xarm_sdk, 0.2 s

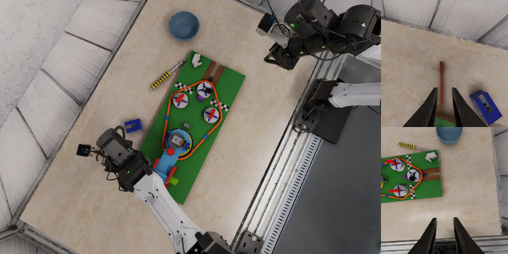R 242 -308 196, 42 0 -91, -11 -99 -5, 32. L 561 179 93, 63 17 -76, 28 -96 1, 25. Camera 318 72 845, 6 -12 -99, -89 -46 0
right.set_servo_cartesian([242.4, -307.7, 196.2, -176.8, -24.6, -7.7])
right.set_gripper_position(290)
left.set_servo_cartesian([561.1, 178.6, 92.5, 179.3, -40.7, 16.5])
left.set_gripper_position(228)

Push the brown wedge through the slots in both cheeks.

right.set_servo_cartesian([242.5, -307.6, 196.2, -176.7, -24.5, -7.7])
right.set_gripper_position(289)
left.set_servo_cartesian([574.2, 186.0, 72.2, 179.3, -40.7, 16.9])
left.set_gripper_position(222)
